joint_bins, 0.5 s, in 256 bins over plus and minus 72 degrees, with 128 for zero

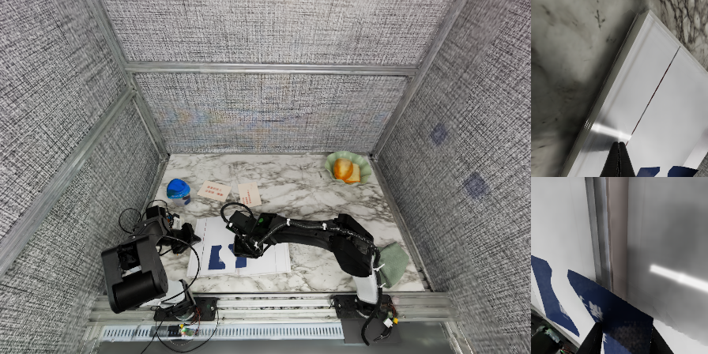R joints 66 116 88 -43 -9 66, 166 122 57, 0 35 -94, 1 -94 -35, 35. L joints 24 82 37 -41 35 -11, 234 302 35, 29 -50 -82, 45 -68 58, 0. Camera -141 52 868, 64 -2 -77, -2 -100 2

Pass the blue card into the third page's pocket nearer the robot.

128 128 128 127 128 127 99 128 128 128 128 128 128 0
